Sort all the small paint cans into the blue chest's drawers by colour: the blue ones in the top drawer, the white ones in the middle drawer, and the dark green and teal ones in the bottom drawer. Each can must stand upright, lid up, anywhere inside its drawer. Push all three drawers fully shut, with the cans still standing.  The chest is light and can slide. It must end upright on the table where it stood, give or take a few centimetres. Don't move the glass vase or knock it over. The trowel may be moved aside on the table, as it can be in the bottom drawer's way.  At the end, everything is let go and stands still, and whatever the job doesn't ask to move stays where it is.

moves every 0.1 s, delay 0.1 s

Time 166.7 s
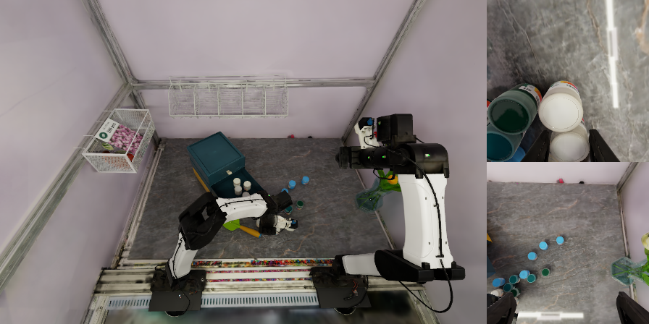C551 R595628359498577564600499504089 L535718330517599497484500401035

L497504499500500501494
L497503499500500501494
L497503499500500501494
L497496499500500501504
L497489499
L496479499
L497469500
L489454500500497502500
L483441501500496501500
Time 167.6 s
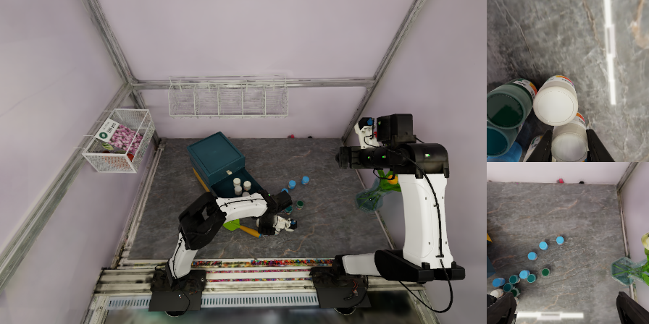C551 R595628359498577564600499504089 L534716329513599495484497401032

L474422503500493501500
L467409504501491501500
L461405509501487500500
L455408511501485500500
L447427520501480501500
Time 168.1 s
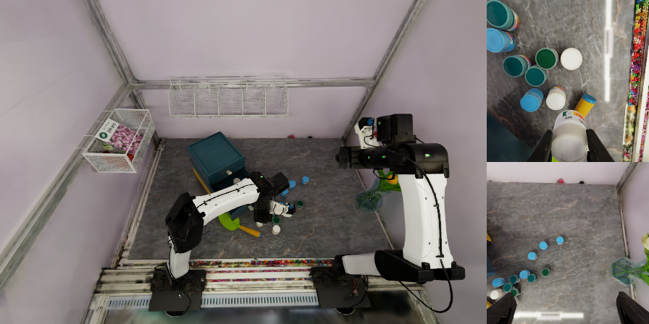C551 R595628359498577564600499504089 L526691333515599497494498400032

L444443528501476500500
L444471536502475499500
L448489543504476497500
L459507535505481497500
L469519527505486497500
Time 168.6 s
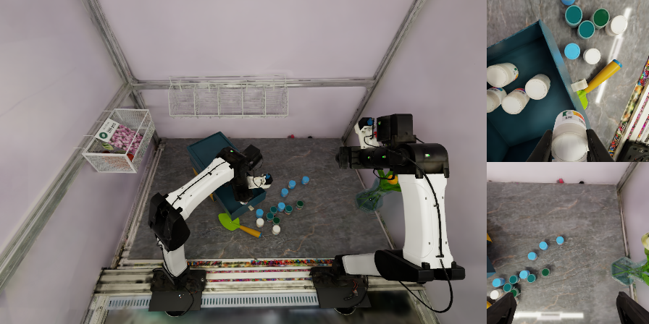C551 R595628359498577564600499504089 L505679348515599502526498404032

L483517513504492498500
L492510505503496498500
L499497503505499497500
L501490502505499497500
L502486502505500497500
